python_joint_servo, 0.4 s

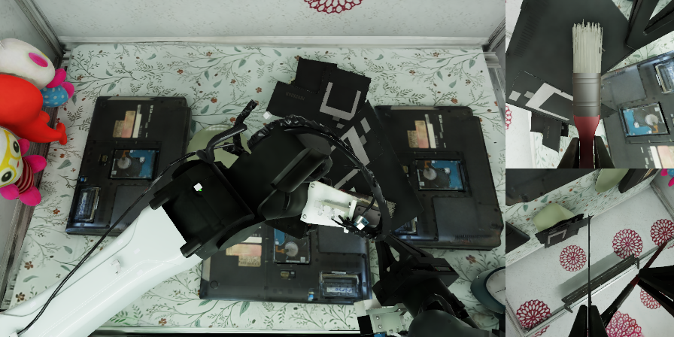R joints 74 35 46 -52 48 -111, 166 -173 268, 87 27 -42, -2 85 52, 2. L joints -56 99 103 -52 9 57, 235 -88 292, 25 -63 -73, -82 26 -51, 12. Camera 54 23 821, 39 -2 -92, -5 -100 0
right.servo_j([1.284, 0.615, 0.807, -0.910, 0.840, -1.945])
right.gripper.move(0.002)
left.servo_j([-0.981, 1.726, 1.790, -0.906, 0.150, 0.990])
left.gripper.move(0.012)

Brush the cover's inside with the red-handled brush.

right.servo_j([1.278, 0.613, 0.806, -0.888, 0.826, -1.960])
right.gripper.move(0.000)
left.servo_j([-0.821, 1.867, 1.855, -0.848, 0.215, 1.105])
left.gripper.move(0.000)
